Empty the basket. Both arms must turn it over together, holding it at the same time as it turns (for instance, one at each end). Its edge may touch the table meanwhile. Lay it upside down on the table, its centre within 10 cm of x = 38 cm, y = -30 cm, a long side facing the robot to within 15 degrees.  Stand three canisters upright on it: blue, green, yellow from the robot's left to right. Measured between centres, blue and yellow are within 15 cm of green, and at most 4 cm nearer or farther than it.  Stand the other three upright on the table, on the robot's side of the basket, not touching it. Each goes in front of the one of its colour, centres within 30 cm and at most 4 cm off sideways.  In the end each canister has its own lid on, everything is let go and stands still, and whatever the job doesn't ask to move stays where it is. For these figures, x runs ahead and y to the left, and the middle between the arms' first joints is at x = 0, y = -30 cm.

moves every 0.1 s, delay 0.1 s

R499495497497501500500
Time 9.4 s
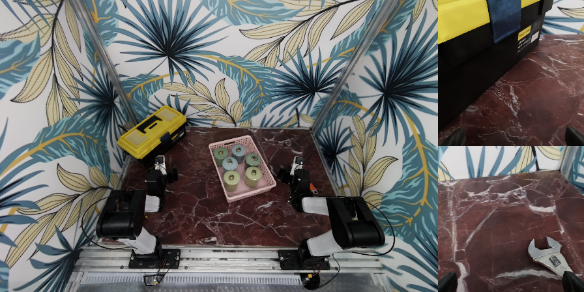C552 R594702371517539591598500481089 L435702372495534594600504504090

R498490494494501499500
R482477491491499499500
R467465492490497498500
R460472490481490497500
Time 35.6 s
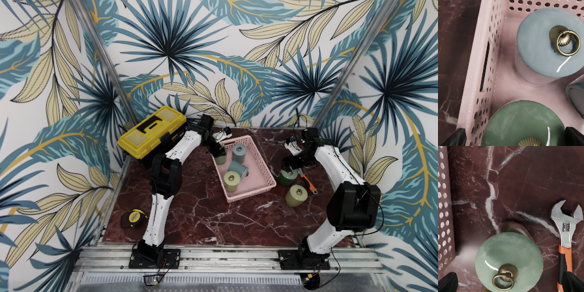C552 R591692365492596525595500532089 L507698397553581524540501408088

R500501496 L495527489495501508500
R500503497 L494527489495501508500
R500503498 L494527489495501508500
R500503499 L494527489495501508500
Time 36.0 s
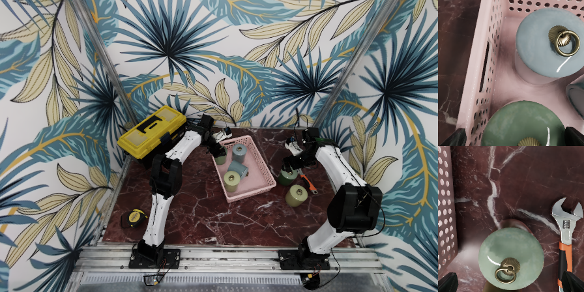C552 R590691364491596525595500532089 L507698397554581524540501408088

R500503499 L494527489495501508500
R501502499 L494527489495501508500
L494527489495501508500
L494527489495501508500
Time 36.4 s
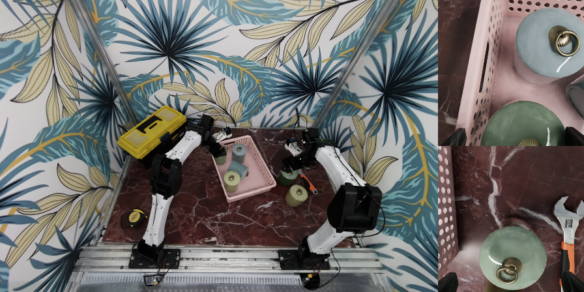C552 R590691364491597524595501532089 L507698397554581524540501408088

L494527489495501508500
L494526489495501508500
L493523488494501508500
L493520487493501508500
L494512487493501508500
L494505487494501508500
L496501488495501507500
L497497490496501505500
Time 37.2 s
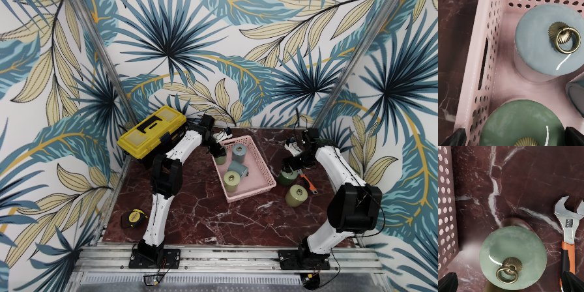C552 R590691364491597524595501532089 L506698397551583523540501408088

L499497492497501504500
L500497494497502502500
L501496495
L502495496
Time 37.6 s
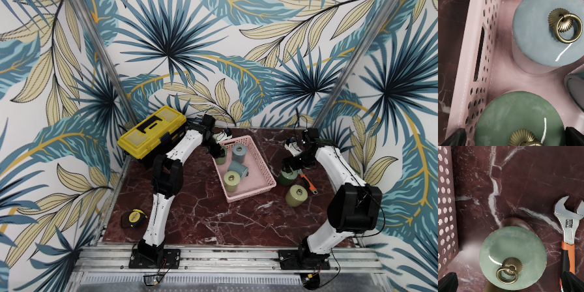C552 R590691364491597524595501532089 L505699395547586521540500409088

L503493497
L503491498
L503492498
L503495498
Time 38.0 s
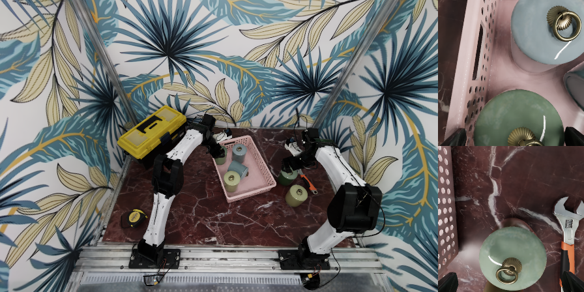C552 R590691364491597524595501532089 L505699395546586520540500408088

L503497497
L503497498
L503497499
L503496500
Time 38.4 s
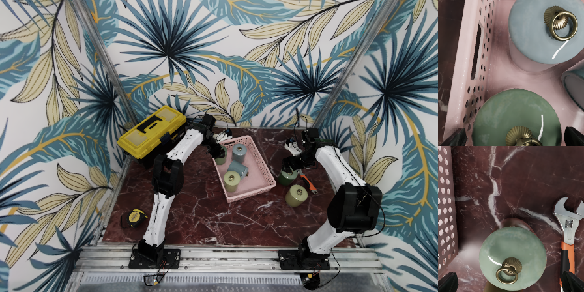C552 R590691364491597525595501532089 L505699395546586519539499408088

L502497500
L501497500
hold
hold
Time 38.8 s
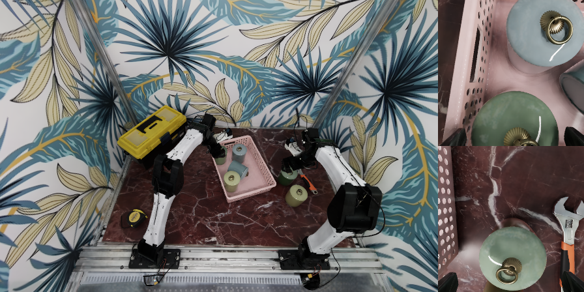C552 R590691364491597525595501532089 L506698394547586519539499408088

hold
L500501500
L500502500502500500500
L500506499
L499510498
L500508500
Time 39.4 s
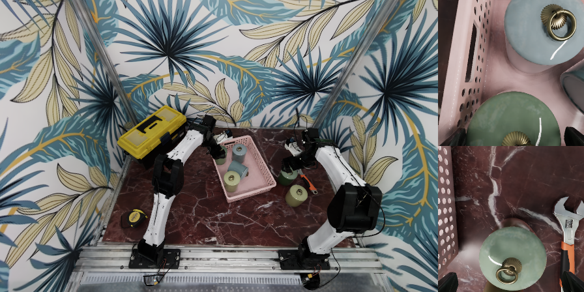C552 R590691364491597525595501532089 L506701394547586518539498408088

L500503503503499499500
L501501504503499499500
L501502504503499499500
L500502503
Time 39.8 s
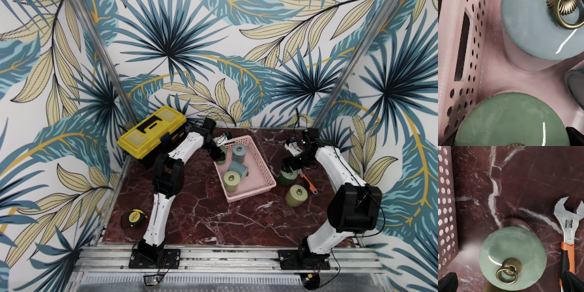C552 R590691364491597525595501532089 L506704394547586518538498408088

L500503501
hold
hold
L498500500
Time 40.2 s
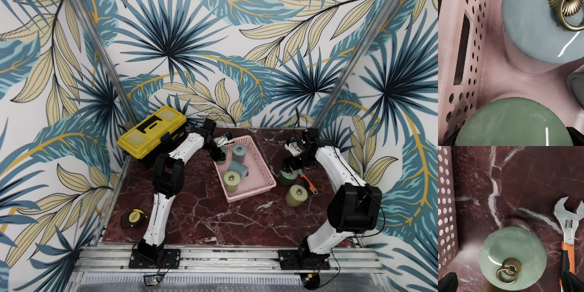C552 R590691364491597525595501532089 L506705394548586519538499408088

L498500500
L497499500
L497499500
L498498500
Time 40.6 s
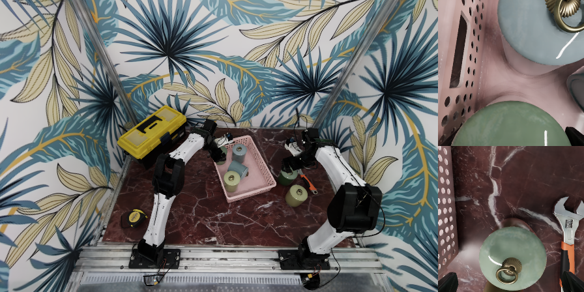C552 R590691364491597525595501532089 L507706394548585519538499407088

L498498500
L498498500
L498498500
L498498501
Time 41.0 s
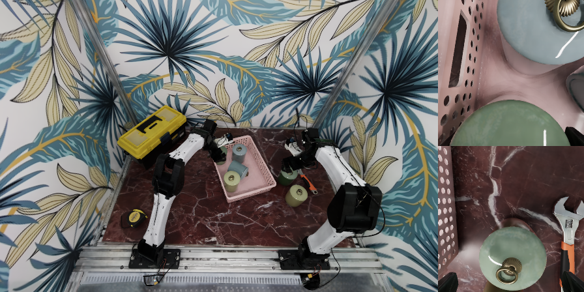C552 R590691364491597525595501532089 L507706394548586519538499408088

L499498501
L499498501
L499498501
L499498501
L499498501
L499498501
L500498501
L500498501
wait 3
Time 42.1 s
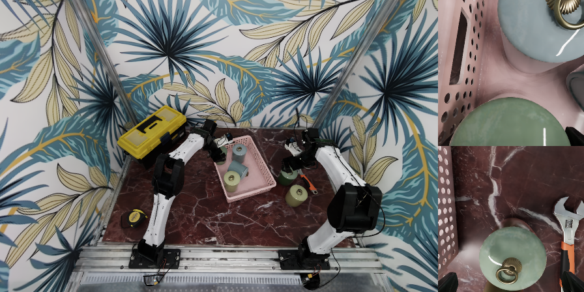C552 R590691364491596525595501532089 L507706394547586519539499408088

hold
hold
hold
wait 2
R494493498 L501499501500500500460
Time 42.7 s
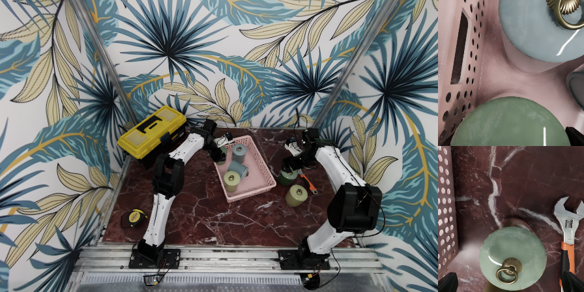C552 R590691364491596525595501532089 L506705394547586519539499408089

R487487496499501499500 L500499501500500500460
R468484493499494499500 L501499500500501499460
R451483492500488498500 L501499500500501499460
R450487492500472497500 L503491499499501500460
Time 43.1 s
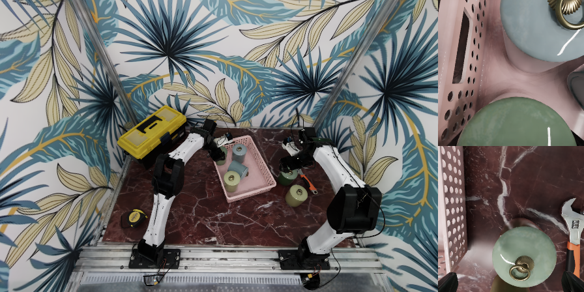C552 R584689363490597524593501536089 L506705394547586519539500408079

R458492492499461495500 L505484499498500500490
R464497493498453494500 L506469500500500499490
R460503492497449494500 L508463501502501498490
R449511489495446494500 L505448500507501495490
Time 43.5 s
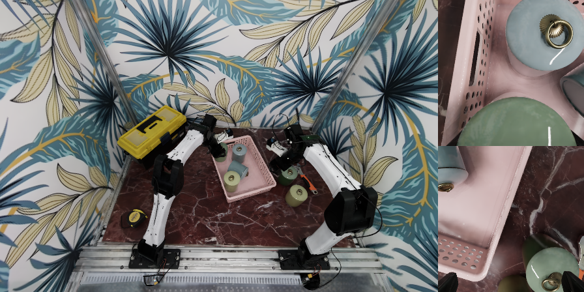C552 R570685361485596522575496566089 L507697395548585521539501408079

R442514486494445494500 L502431501512501493490
R437513485494445494500 L482431491514495492490
R435513485494446494500 L464425484516490490490
R435514484494446494500 L441446474511476492490
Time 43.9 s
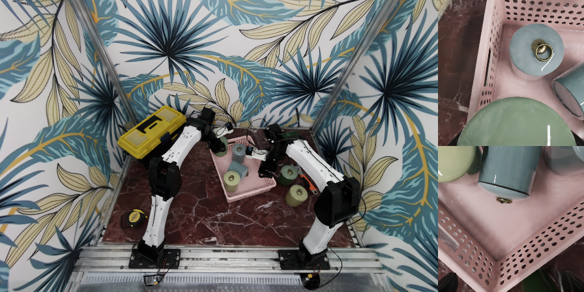C552 R551686359482598511529495596089 L504683393550583526541505409079

R436515483493447494500 L429471474505464495490
R444515483493452494500 L428502475500462497490
R450515483493457494500 L429523476497464498490
R464514485493466494500 L429531477497464499490
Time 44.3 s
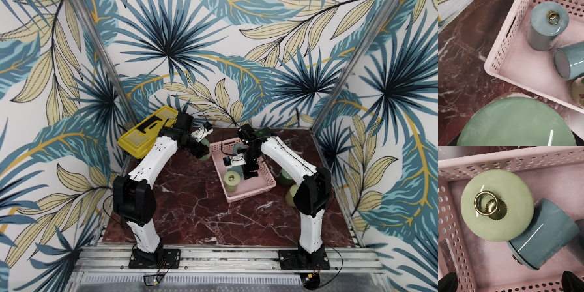C552 R529688358483599502478494597089 L481675379541582541567504426079

R473512487494474494500 L427529477498463500490
R487512489494484495500 L432525480501464500490
R497511491494492496500 L435524482502465500490
R502511492494496496500 L449526488504477500490
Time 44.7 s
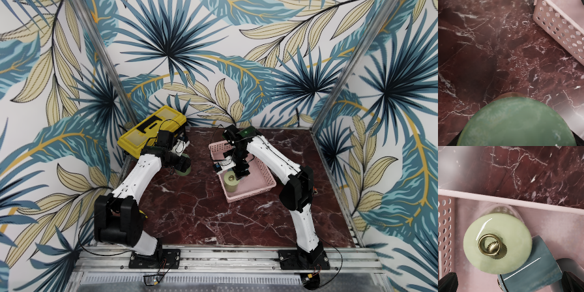C552 R519689356485599498455495589089 L457687366523587544589499455079

R502511494495498496500 L460528493505488501490
R502511494495498496500 L477526501507496501490
R501511495495498497500 L489523507507499501490
R501511495495498497500 L498517511508502500490
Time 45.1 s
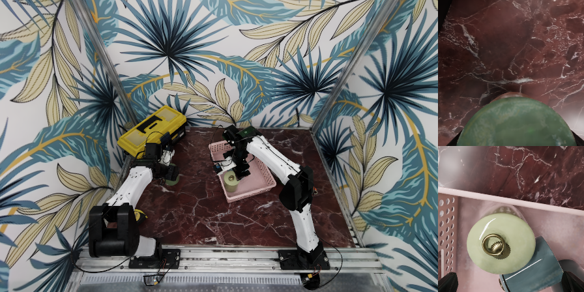C552 R520689356485599497454496589089 L443697360515588544596498472079

R501510496496499497500 L501514512508502500490
R500506496497499498500 L501514511506502500490
R500502497 L501516509505502500490
R499499498 L501516507503502500490
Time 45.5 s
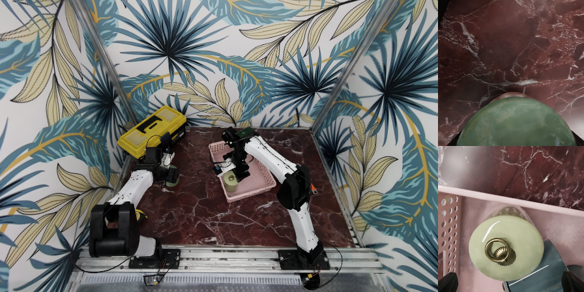C552 R520692355488599493453501588089 L443701360514587547596499472079

L501516505503502500490
L501512505
L501509506503501500490
L501507506
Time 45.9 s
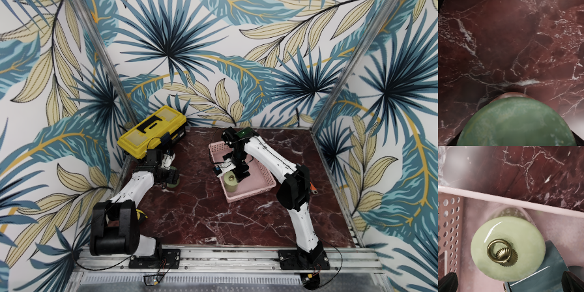C552 R520692354489599493452501588089 L443704360515587547596500471079

L501507506
L501508505
L501508505
L501506504
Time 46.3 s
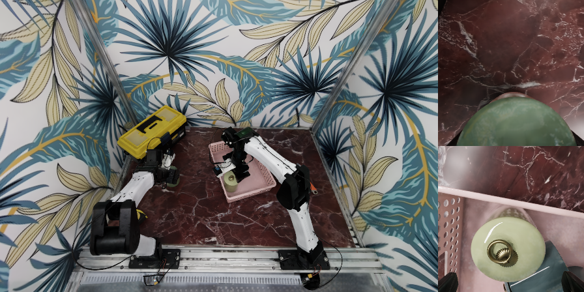C552 R520692354489599492452501588089 L443704361514586548596500471079

L501502503
L501499503
L501499502
hold
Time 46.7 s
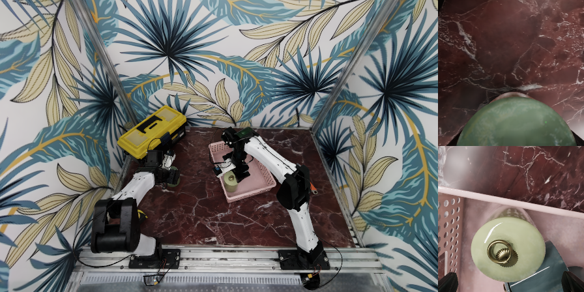C552 R520692354488599492452501588089 L443706362515586549596500471079

hold
hold
hold
R497503499 L500500499499501500514
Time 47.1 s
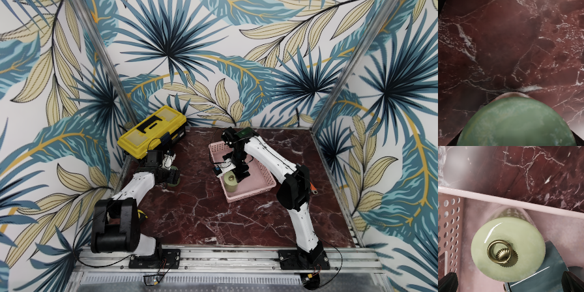C552 R520692354488599492452501588089 L443705362515585550596500471079

R494506498502501501500 L500499499499500500511
R495513498 L500493496498500500510
R498519497 L499487493496500500500
R500518500 L499473493496500500500
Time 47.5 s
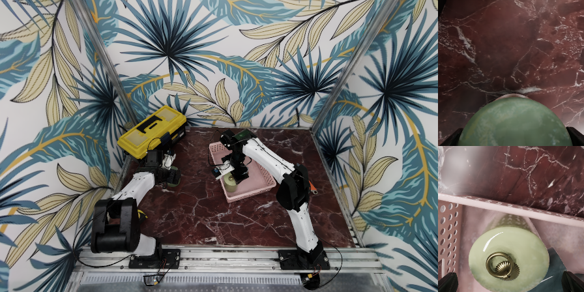C552 R519696353489599491451503587089 L444705362516585550595500470088

R500515503504501503500 L499461493496500500500
R499511504504501503500 L499461493497499501500
R498510505504501503500 L499469492496499501500
R498506505503501503500 L499487489494499501500
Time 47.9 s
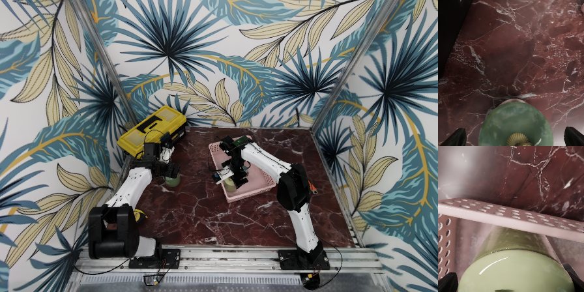C552 R519704352490599490451504587089 L444692365516583553595501470088

R500506503502501502500 L499498489493499501500
R500502502 L499503489494499500500
L498502491495499501500
R502498501 L499501492496499501500
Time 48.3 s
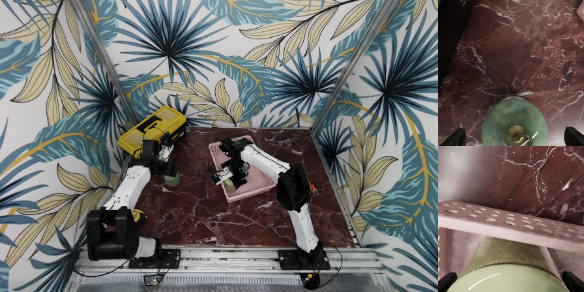C552 R518707353489599491451502587089 L444690364516584552595501470088

R503498500 L499501492496499501500
R503498499 L499501493496499501500
R503498500 L498500494497499501500
R502495501 L498499497
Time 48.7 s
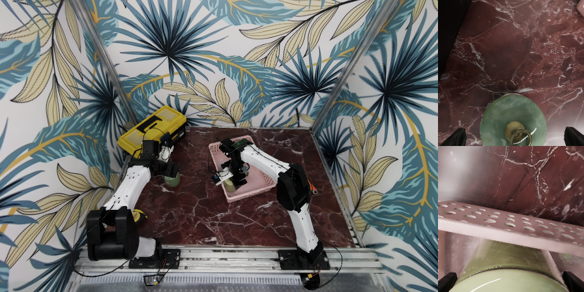C552 R519708353489599491451503587089 L444690363516585550595500470088

R501494502 L498499498
R500495501
hold
hold
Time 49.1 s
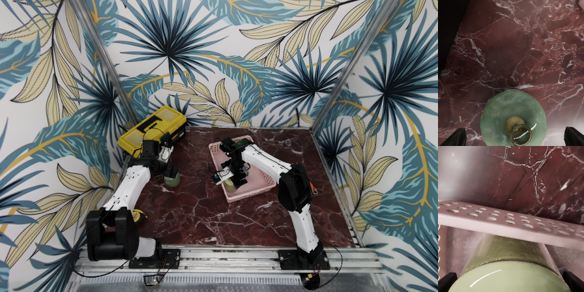C552 R519706353488599493451501587089 L443690362515586549595500470088

hold
R501502500
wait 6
R500501499500500500460
R500501500500500500460
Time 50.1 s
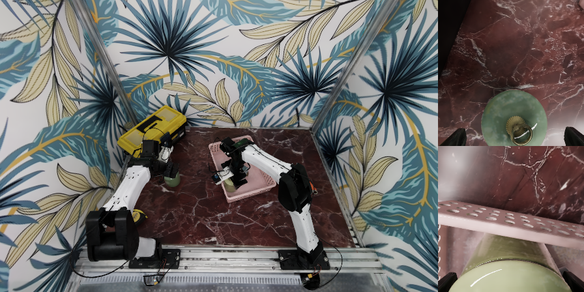C552 R519706353488599493452501588084 L443690362515586549595501470088

R500500500500500500460
R500500500500500500460
R502491496499500499460
R504483492
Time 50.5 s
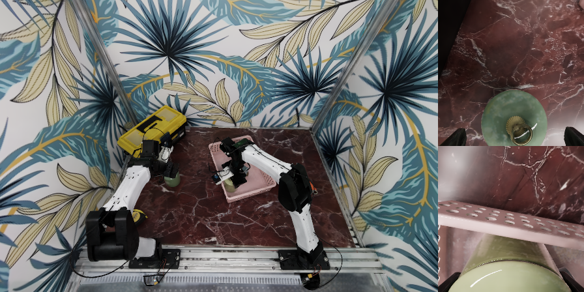C552 R519706353488599493452501588079 L443690362515586549595501470088

R506468490
R508453489500500500490
R513429499505500505490 L507492504500499500500
R517411509510500509490 L514485506499497500500
R529410521513508512490 L538481517500499499500
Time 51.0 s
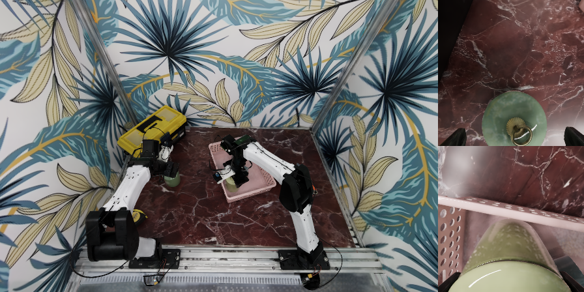C552 R520700351490599490452504588079 L443690362514586550596501471088

R540419530513516513490 L557487523499501499500
R547440531510531512490 L572501527498506498500
R544454531509542513490 L575510528498509499500
R545461532508549514490 L574513530499508499500
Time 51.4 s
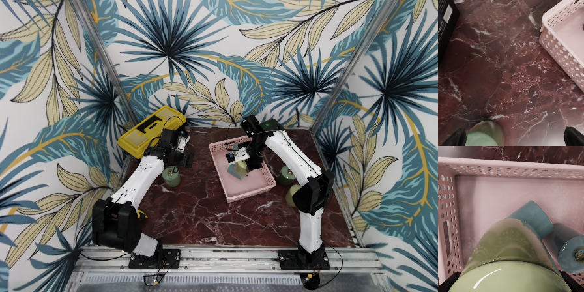C552 R534676361478597507473487595079 L465681371521582553592500462088

R548462536509552515490 L575510533501507499500
R554461546512553516490 L578509535502507499500
R563462554513555516490 L578509536503507499500
R564466555514556515490 L577513536503509500500
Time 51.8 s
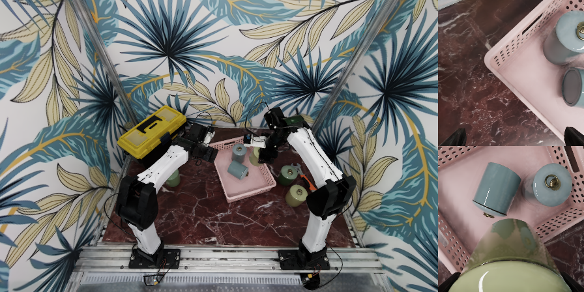C552 R552669369477595522526484595079 L493682381530581551587499450088

R561469554515556514490 L576516534503511500500
R553475548515553512490 L570520532501508501500
R549482543515551511490 L565524528500505502500
R545507539505535506490 L547529519498502503500
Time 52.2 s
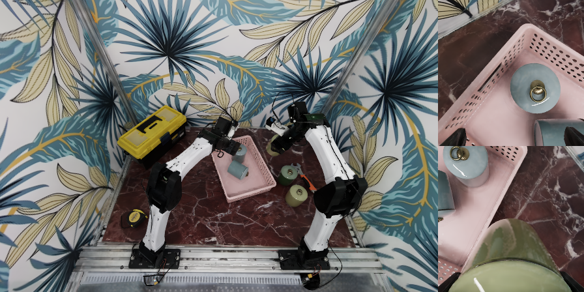C552 R572667381485592537574486566079 L520682393539576552580500441088

R543526537495520501490 L530535511496500504500
R531547534491510499490 L510533503495499504500
R517567527488505498490 L500526501495498504500
R504567512487501498490 L494521501496498504500
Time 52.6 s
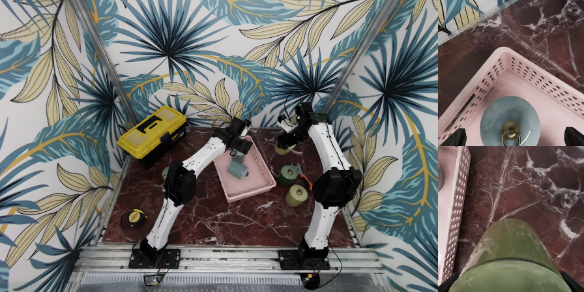C552 R585679389491595531588493547079 L533686397541575552578500438088

R499555510491500498490 L495519501496498504500
R499538514496500498490 L495519501496498504500
R499530513498499498490 L495519501496498504500
R499522513499499498490 L495520500496499504500
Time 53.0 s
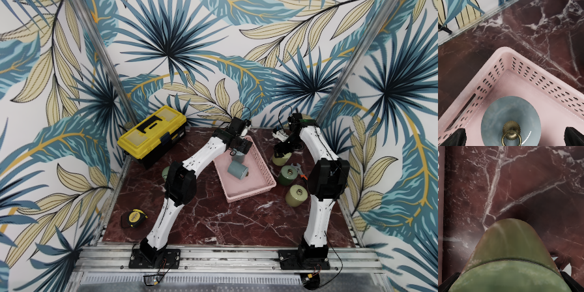C552 R586696387491598516588500547079 L533685397541575552579500438088

R499519512500499498490 L496516499497499503500
R499516511500499498490 L497507500
R499513511 L498501500
R499511511501499498490
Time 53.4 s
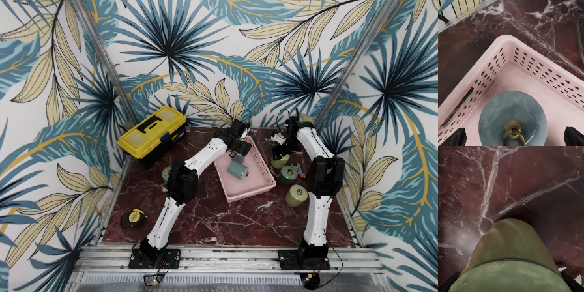C552 R586704388491599510588503547079 L532690397538578550579501439088

R499511510
R499509510
R499505510502499498490
R499502509502499498490
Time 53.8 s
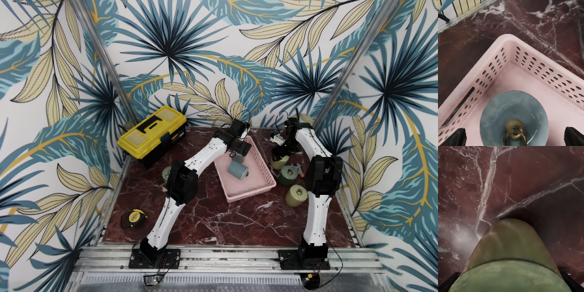C552 R586707388491599509588503547079 L531691397537578550579501439088

R499502509502499498490 L500498500
R499502509502499498490 L500496501
R499502509502499498490 L500496501
R499502508502499498490 L501495501
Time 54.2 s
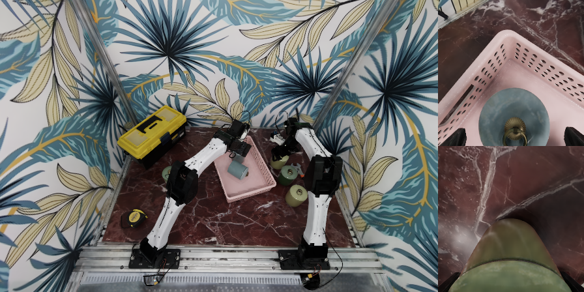C552 R586707389492599509588503547079 L531692396537579549579501439088

R499501506 L501495501
R500502504 L501494501
R501501503 L501495501
R501501502 L501495501
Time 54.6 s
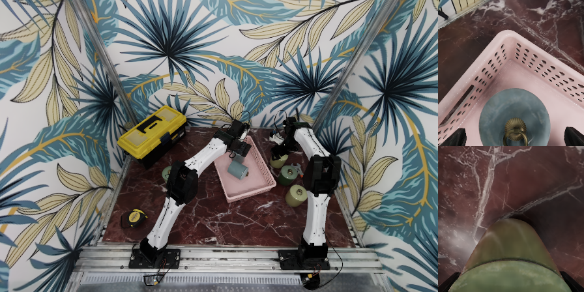C552 R585707390493599510588501548079 L531692397537579549579501439088

L501495501
L500495500
L500495500
L501496500
L500496500
L500496500
L500496500
L500497500
L500498500
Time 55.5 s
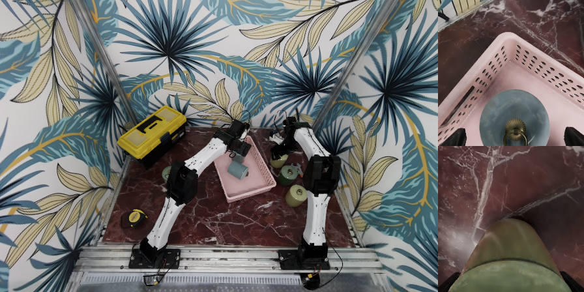C552 R585707391493599511588501548079 L531691397537578550579501439088

hold
hold
hold
R500501499500500500514 L503503503
R500500499500500500511 L505507506501500499500
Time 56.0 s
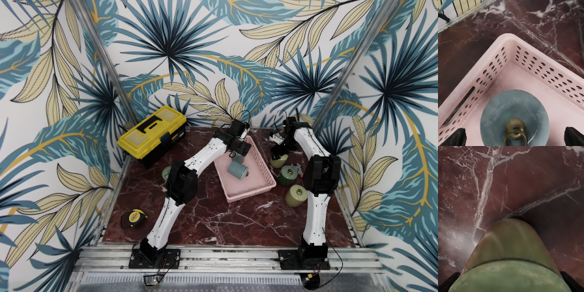C552 R585707391493599511588501548079 L531691397537578550579501439088

R500492496498500500510 L506517508
R501484491496500500500 L506530508
R501471490496500500500 L504542505
R501461489496500500500 L502553501497500502500
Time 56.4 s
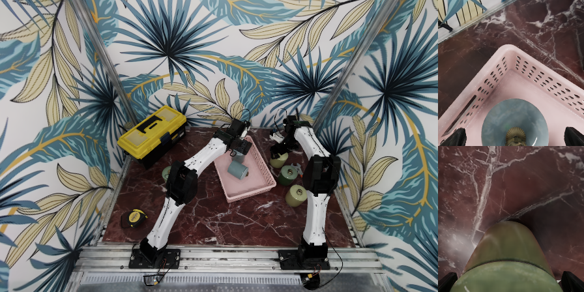C552 R585704392493599513588500548088 L533690399539575553580501439088

R501463491497500500500 L500552499496500503500
R500470492497500500500 L500543499497501502500
R501486488495500500500 L501533500498501502500
R501497487494500500500 L501529500497500502500
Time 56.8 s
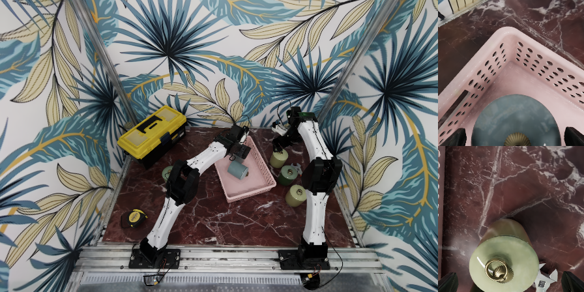C552 R585692394493598517588498548088 L532699398539576552580501439088

R501502487493500500500 L501524500497500502500
R501502490495500500500 L501524499497500502500
R501501492496500500500 L501524499497501502500
R500500492497500500500 L501524499496501502500
